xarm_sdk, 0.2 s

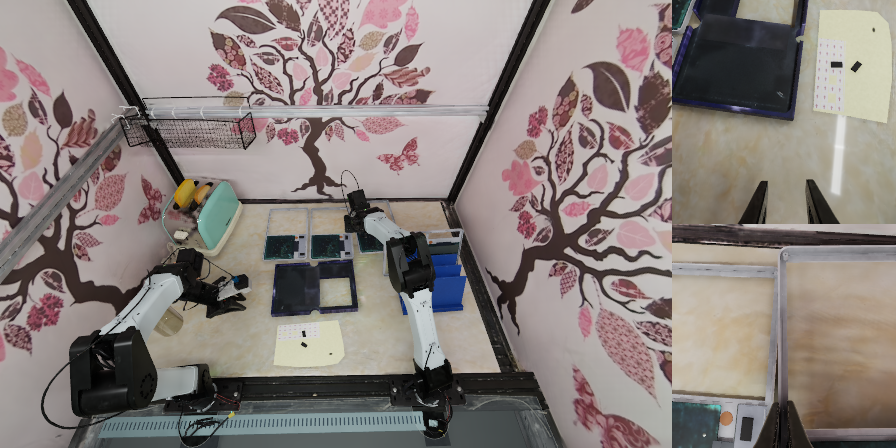R 565 -140 52, 56 8 -82, 9 -100 -3, 5. L 221 224 112, 10 -59 -80, -98 -18 1, 26. Camera -127 -62 892, 64 0 -77, -2 -100 -1
right.set_servo_cartesian([565.1, -140.3, 52.1, -177.8, -34.4, 4.1])
right.set_gripper_position(47)
left.set_servo_cartesian([221.4, 223.5, 112.0, 179.3, -37.1, -79.1])
left.set_gripper_position(240)

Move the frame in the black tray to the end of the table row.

right.set_servo_cartesian([571.5, -152.6, 37.5, -179.6, -35.2, 1.1])
right.set_gripper_position(0)
left.set_servo_cartesian([221.4, 223.5, 112.1, 179.1, -37.1, -79.0])
left.set_gripper_position(245)
